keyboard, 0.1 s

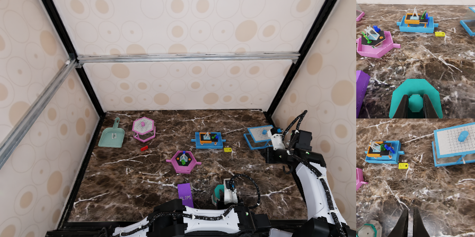R 383 709 431, -22 77 60, 98 19 11, 8. L 193 800 291, -5 51 86, 100 0 6, 18. Camera 907, -1 74 67, 100 1 0

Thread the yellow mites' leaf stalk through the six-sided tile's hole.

R> x1 L> x18
